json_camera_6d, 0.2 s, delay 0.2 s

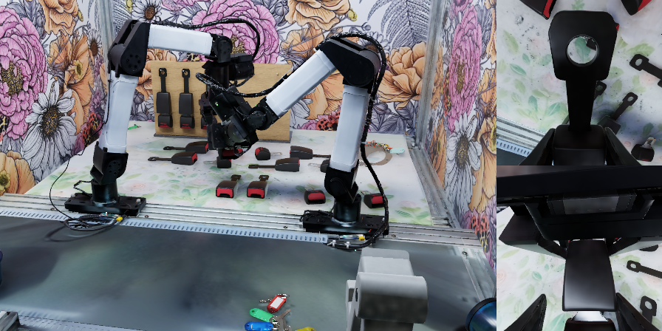R -70 -69 1368, -32 12 94, 94 -6 33, 67. L -84 -99 1423, -1 91 42, 95 -13 30, 47. Camera 595, 0 -93 -38
{"right": {"position": [-0.070, -0.069, 1.368], "rotation": [-0.099, -0.991, 0.088, 0.941, -0.064, 0.333], "gripper": 0.067}, "left": {"position": [-0.084, -0.099, 1.423], "rotation": [-0.325, -0.404, 0.855, 0.946, -0.125, 0.300], "gripper": 0.047}}

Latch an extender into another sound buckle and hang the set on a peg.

{"right": {"position": [-0.047, -0.031, 1.351], "rotation": [-0.213, -0.959, 0.185, 0.939, -0.149, 0.312], "gripper": 0.068}, "left": {"position": [-0.097, -0.135, 1.458], "rotation": [-0.296, -0.552, 0.780, 0.954, -0.140, 0.264], "gripper": 0.002}}
